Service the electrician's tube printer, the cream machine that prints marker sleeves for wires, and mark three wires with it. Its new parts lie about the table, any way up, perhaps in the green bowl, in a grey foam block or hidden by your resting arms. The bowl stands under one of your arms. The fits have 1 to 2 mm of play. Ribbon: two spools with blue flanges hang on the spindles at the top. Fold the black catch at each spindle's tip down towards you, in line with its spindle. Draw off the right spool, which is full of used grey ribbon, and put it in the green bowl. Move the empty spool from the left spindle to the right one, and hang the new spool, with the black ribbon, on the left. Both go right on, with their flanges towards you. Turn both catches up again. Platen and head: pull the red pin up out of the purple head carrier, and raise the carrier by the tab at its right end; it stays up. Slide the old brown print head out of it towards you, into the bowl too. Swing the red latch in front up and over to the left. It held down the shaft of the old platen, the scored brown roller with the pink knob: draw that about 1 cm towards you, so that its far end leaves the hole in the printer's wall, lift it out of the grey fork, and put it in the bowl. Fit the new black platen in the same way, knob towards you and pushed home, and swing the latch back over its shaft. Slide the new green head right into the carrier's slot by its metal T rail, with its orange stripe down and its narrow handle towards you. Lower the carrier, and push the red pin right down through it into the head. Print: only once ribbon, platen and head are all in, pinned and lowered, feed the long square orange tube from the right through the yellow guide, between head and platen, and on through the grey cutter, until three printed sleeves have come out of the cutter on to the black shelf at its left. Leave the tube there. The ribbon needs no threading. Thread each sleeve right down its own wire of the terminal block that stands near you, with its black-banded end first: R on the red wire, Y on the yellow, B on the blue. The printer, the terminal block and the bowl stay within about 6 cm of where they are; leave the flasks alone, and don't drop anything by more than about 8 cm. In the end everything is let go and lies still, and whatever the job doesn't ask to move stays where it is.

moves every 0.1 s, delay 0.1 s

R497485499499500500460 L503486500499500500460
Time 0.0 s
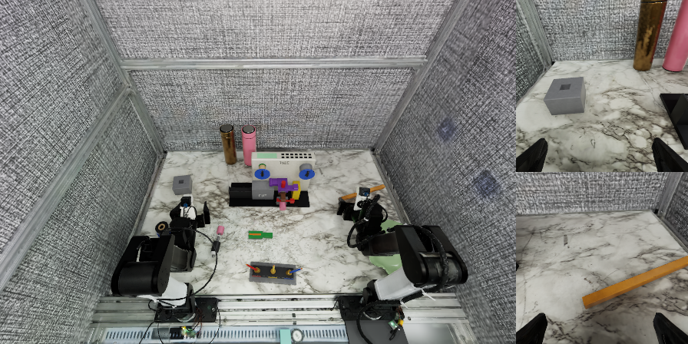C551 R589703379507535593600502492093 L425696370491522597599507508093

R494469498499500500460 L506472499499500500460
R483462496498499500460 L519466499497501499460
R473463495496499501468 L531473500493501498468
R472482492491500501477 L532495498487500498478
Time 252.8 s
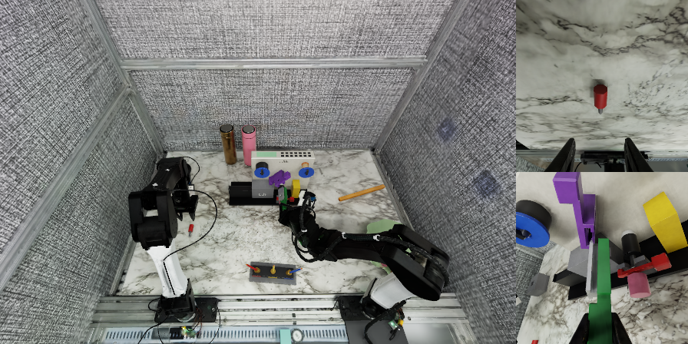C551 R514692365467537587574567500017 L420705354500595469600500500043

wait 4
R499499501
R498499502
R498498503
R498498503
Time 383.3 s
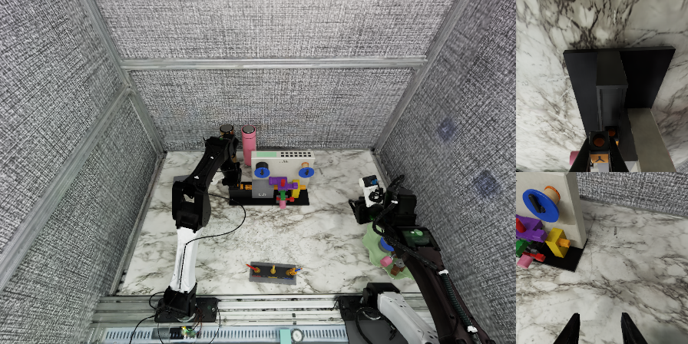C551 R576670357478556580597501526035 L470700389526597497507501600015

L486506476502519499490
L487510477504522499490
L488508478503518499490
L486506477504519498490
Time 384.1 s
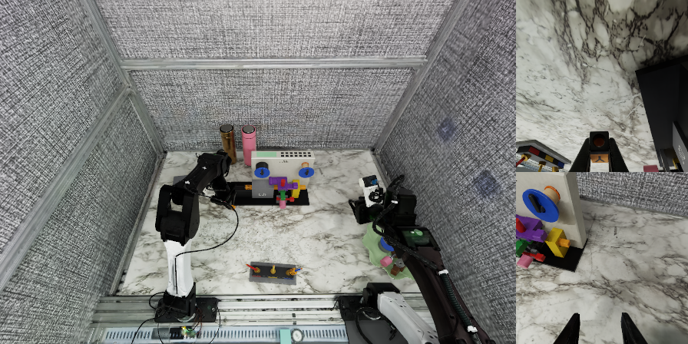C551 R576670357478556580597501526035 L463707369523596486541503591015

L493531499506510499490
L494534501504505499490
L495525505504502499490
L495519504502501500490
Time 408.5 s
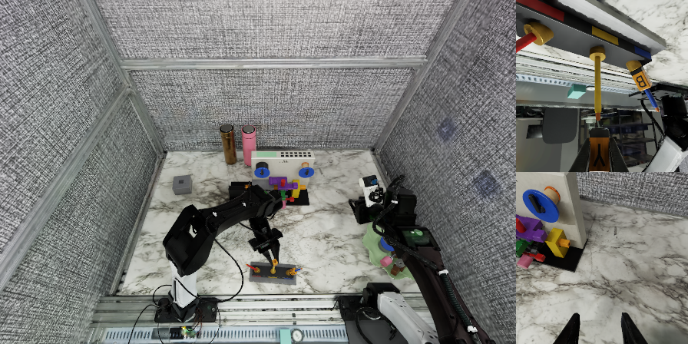C551 R576670357478556580597501526035 L505693308534570437589497545015

hold
hold
hold
hold
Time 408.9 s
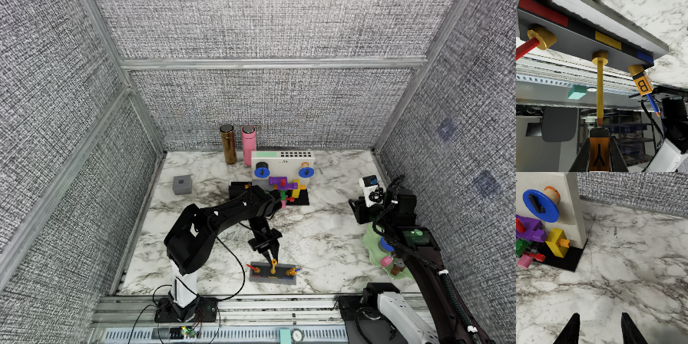C551 R576670357478556580597501526035 L505694308534569436589499546015

hold
hold
hold
hold
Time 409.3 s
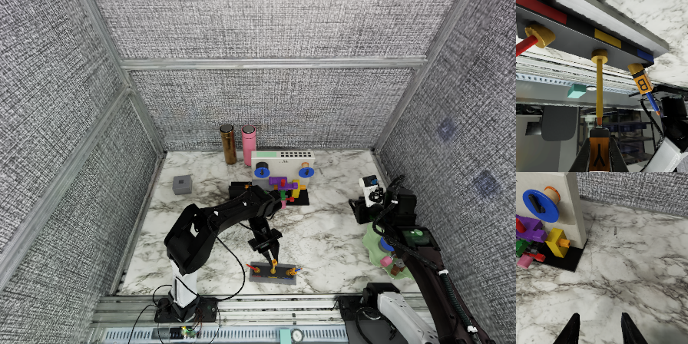C551 R576670357478556580597501526035 L505694308534569436589499546015

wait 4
L501503501
L501505501
L501508501
L501509502
L502509502
L502509502
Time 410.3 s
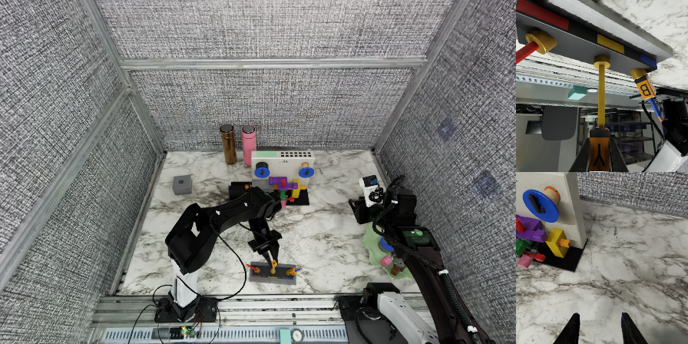C551 R576670357478556580597501526035 L505696308534568435589500546015

L501509502
L501509501
L500507502
L500504502
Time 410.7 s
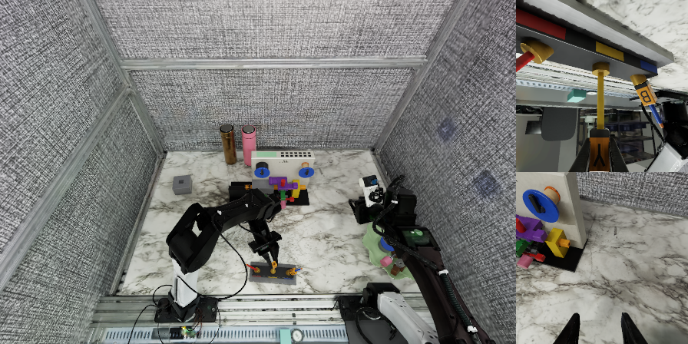C551 R576670357478556580597501526035 L505698308534568435589499546015

L500502502
L500502502
L500502502
L500502502
L500502502
L500502501
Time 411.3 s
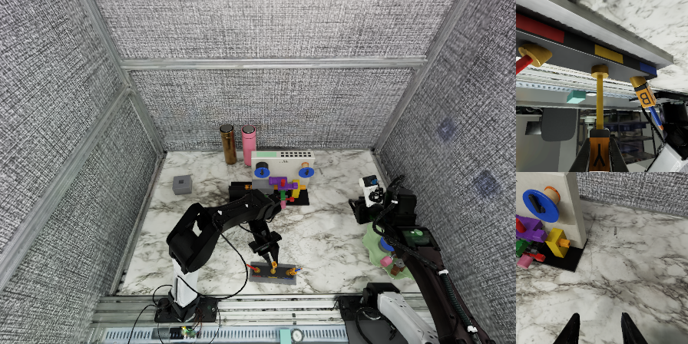C551 R576670357478556580597501526035 L505698308535568435589499546016

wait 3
L500506502
L501511503500499499490
L501515503
L501517504
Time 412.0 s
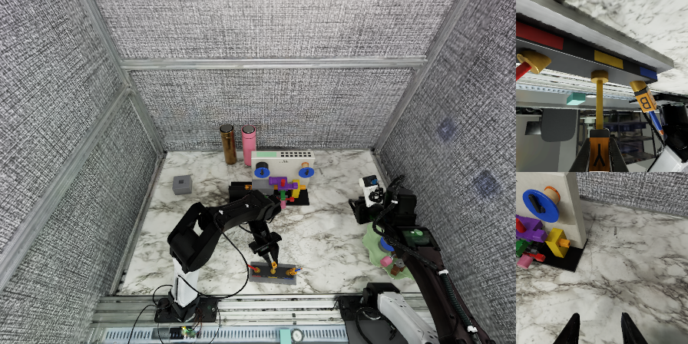C551 R576670357478556580597501526035 L505701308535568435588499547016

L502516504
L502515503
L502510503
L501509503
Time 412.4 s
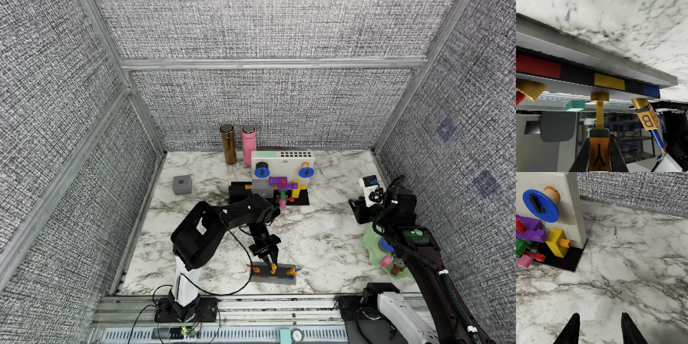C551 R576670357478556580597501526035 L505706308535567435588499547015

L501508503
L501509503
L501509503
L500509502
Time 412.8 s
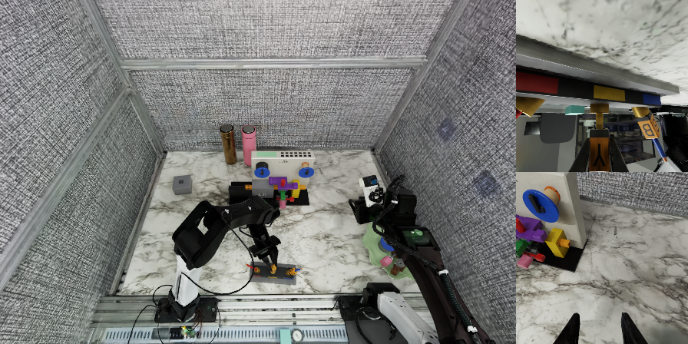C551 R576670357478556580597501526035 L505708308535567435588499547015

L500508502500500500490
L500508502
L500506502
L500503502
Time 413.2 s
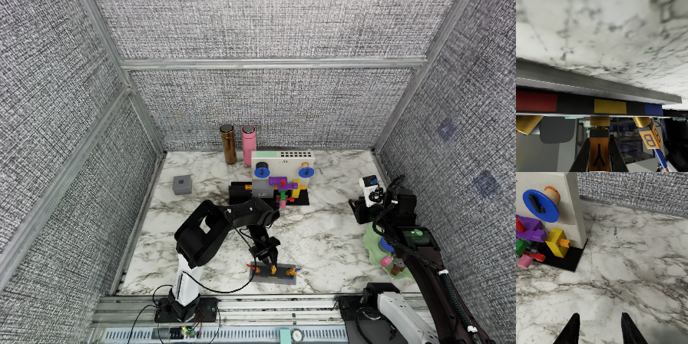C551 R576670357478556580597501526035 L505710308535567435588500547015

hold
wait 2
L500501501501500500521
L500500501501500500521
L500500501501500500518
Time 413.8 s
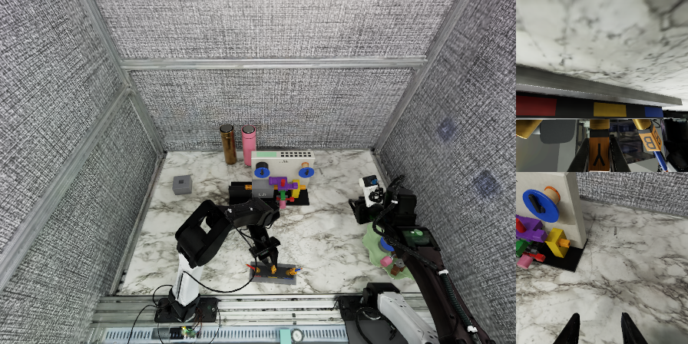C551 R576670357478556580597501526035 L505711308535567435588499547026

hold
L499499498
L499499498
L497483502
L495467505
